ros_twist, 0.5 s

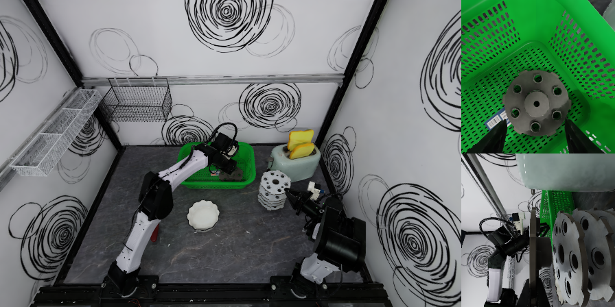R 311 -290 150, 73 68 -4, -4 -1 -100, 6. L 486 -48 98, 42 -31 -85, -59 -81 0, 64. Camera -148 -69 882, 67 1 -74, 0 -100 -1

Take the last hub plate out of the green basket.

right_twist: {linear: {x: -0.006, y: 0.000, z: -0.044}, angular: {x: 0.09, y: 0.12, z: -0.01}}
right_gripper: {position: 0.000}
left_twist: {linear: {x: 0.000, y: 0.000, z: 0.000}, angular: {x: 0.00, y: 0.00, z: 0.00}}
left_gripper: {position: 0.063}
